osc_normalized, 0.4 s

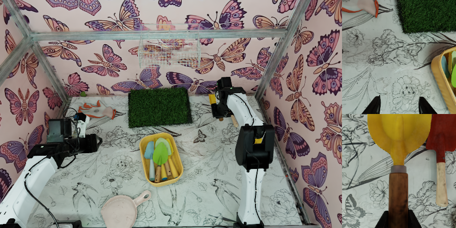R 513 -293 103, 33 -7 -94, 6 -99 10, 21. L 329 261 179, 61 -28 -74, -12 -96 26, 45. Camera -107 -40 888, 63 -1 -78, -2 -100 0

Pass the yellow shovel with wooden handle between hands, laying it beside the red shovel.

[0.028, -0.006, -0.296, 0.008, 0.000, 0.009, 1.00, -0.024, 0.112, -0.011, 0.097, -0.036, 0.015, -0.01]
